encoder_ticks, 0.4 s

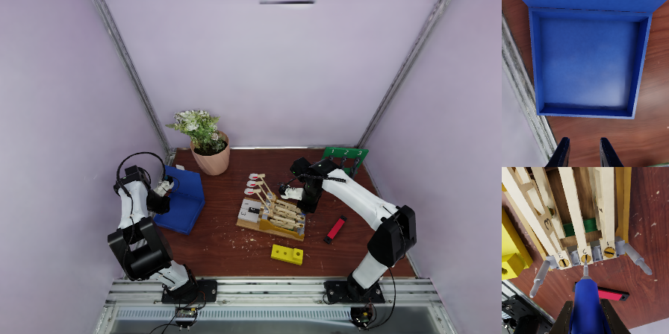R joints 33 98 90 -81 2 -32, 265 -142 159, 2 -2 -100, 90 -43 3, 23. L joints 30 90 76 -68 8 46, 276 437 142, 19 -6 -98, -30 -96 0, 24. Camera -123 67 884, 64 1 -77, 0 -100 -1
2425,3164,3073,1126,2069,1682,23,2385,3070,2908,1279,2141,2577,24

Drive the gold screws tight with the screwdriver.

2426,3145,3066,1132,2073,1659,12,2385,3070,2908,1279,2141,2577,24
